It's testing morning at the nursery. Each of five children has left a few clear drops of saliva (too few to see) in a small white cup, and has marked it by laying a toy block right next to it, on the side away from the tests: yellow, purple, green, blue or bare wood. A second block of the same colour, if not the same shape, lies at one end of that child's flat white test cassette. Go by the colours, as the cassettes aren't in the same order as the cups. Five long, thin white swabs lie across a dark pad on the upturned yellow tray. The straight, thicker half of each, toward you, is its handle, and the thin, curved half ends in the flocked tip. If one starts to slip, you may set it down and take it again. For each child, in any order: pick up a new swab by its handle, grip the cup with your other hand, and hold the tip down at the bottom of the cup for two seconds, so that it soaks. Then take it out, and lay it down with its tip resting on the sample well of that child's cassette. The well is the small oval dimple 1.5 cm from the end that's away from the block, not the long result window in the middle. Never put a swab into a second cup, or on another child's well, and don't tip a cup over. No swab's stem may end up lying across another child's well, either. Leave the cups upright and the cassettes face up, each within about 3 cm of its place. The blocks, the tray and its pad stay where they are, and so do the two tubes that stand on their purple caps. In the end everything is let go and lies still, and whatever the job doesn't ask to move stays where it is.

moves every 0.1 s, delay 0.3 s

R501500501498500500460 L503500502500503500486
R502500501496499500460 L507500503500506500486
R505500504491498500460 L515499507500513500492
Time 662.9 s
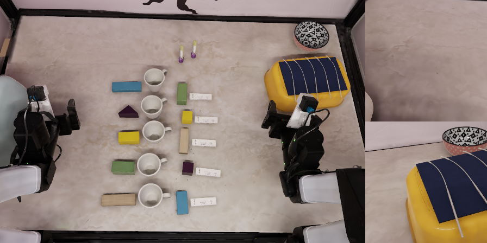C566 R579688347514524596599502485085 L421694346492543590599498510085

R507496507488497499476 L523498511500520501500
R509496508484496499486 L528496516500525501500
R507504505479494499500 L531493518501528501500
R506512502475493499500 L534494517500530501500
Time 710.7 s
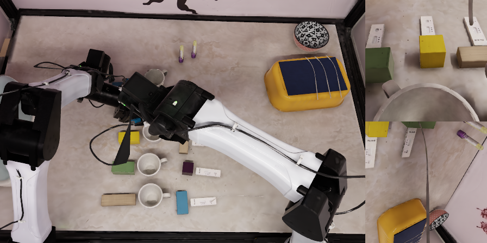C566 R512660335522575563470444577001 L483704346588546488488497401059

R517505488495501519500 L498499500500500500508
R521502489496502521500 L495497500
R518504488496502524500 L491494501
R516508488496501520500 L492494501
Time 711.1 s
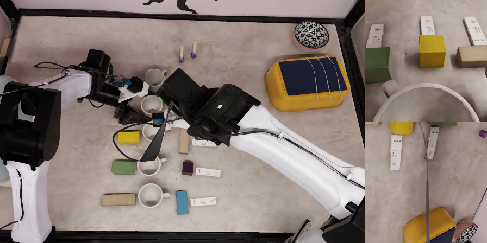C566 R522663330510583554483448584001 L483704346588546488488497401071

R517509487495502521500 L487490504
R514510487496501523500 L482488506
R513511488496501520500 L483489505
R515511487496501521500 L482489504
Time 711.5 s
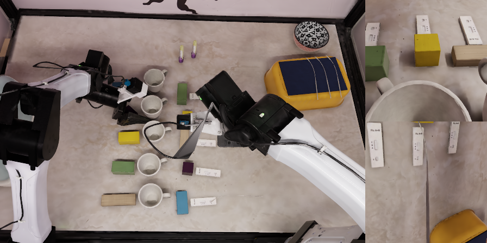C566 R531667325499588548495452588001 L482704345588546487487496401071

R512511486496500524500 L482489502
R511511487497500521500 L485490502
R511512485497500521500 L484491500
R509513484497499523500 L484492498
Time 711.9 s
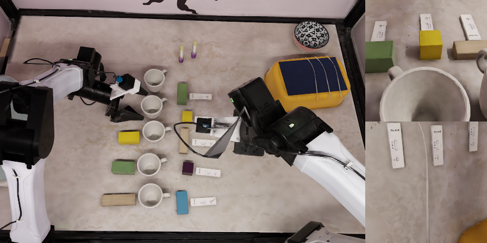C566 R538673320485590541507460591001 L477701346588546488488497401071

R507512485497499520500 L487493497499499499500
R509513483497499521500 L489494493499497499500
R507514482497498523500 L492494488500494500500
R506513483498498520500 L495494488500495500500
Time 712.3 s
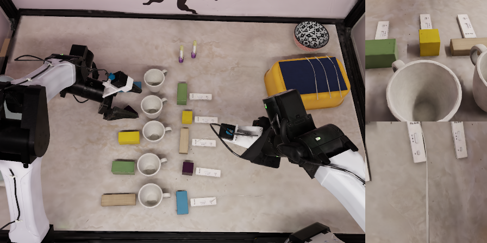C566 R546680314472590534519470593001 L473699347588546488488498401071

R506514481497498521500 L497494489501492499500
R505515479497497523500 L498497489502490499500
R504514481498497520500 L499501488500491499500
R502513480499497519500 L501498490502490499500
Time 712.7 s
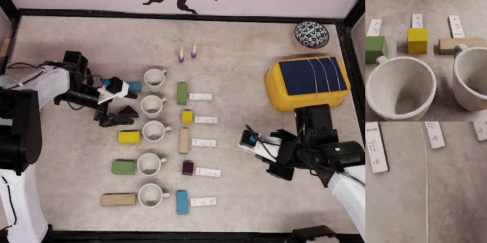C566 R551687308456585529528483594001 L471697341588546492492497400071

R500511480499495519500 L502498491503488500500
R500510482499497516500 L502499484502487500500
R496506486499496511500 L503498489503487500500
R492500489502495508500 L503498497504490500500
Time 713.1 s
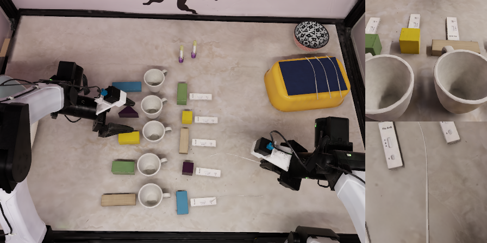C566 R555692304445579527533491594001 L470697334589546498500496400071

R492499492501496506500 L503499500503491501500
R493499492500498505500 L502499502503492501500
R494500493500499504500 L502499500502492501500
R494500493500499504500 L501499500502493501500
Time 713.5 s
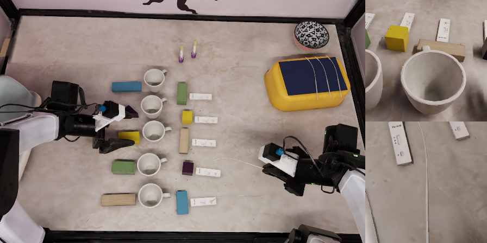C566 R556694302438574525532495594001 L471697326589546507511495401071

R495500493500500504500 L501499501502494501500
R496500494500500503500 L501500500503494501500
R497498497 L501500499502495501500
R498498499 L501500500502495501500
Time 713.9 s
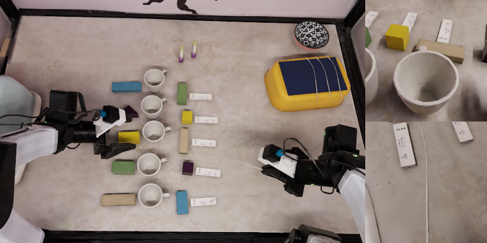C566 R556694301436573524531496595001 L472697323588546513517495402071

L500499505503497501500
L500500506503498501500
L500501506
L500501505
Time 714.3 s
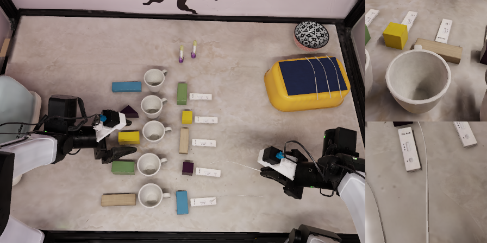C566 R555694300435572525531496595001 L472697321587546516521495402071

L500501505
L500501504
L500501503
L500501502
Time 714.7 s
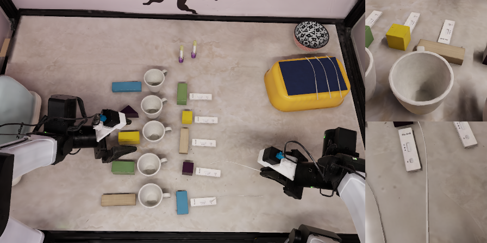C566 R555694300435572525531496595001 L472697321587546517522496402071

hold
hold
hold
R503507499
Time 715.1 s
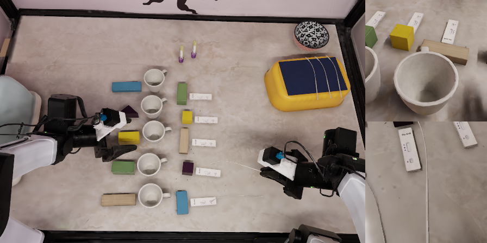C566 R555694300435572525531496595001 L472697322587546519522498403071

R505514499
R508524498
R511528501
R510525503503498499500
R509520505505497499500
R508517506507497498500
